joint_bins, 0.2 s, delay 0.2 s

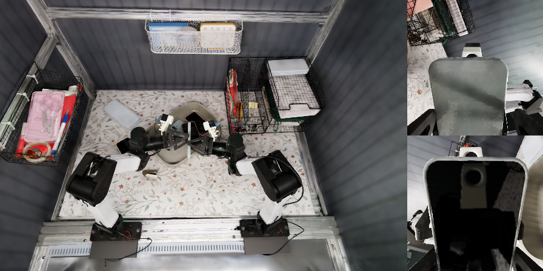R joints 26 102 37 69 -55 74, 302 -4 192, 15 99 4, 32 -1 -95, 74. L joints -23 102 42 63 60 -73, 325 16 205, 14 -99 4, -32 -1 95, 88. Camera -117 -31 992, 50 -3 -87, -3 -100 2

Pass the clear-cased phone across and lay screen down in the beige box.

128 128 128 128 128 128 95 128 128 128 129 128 128 254
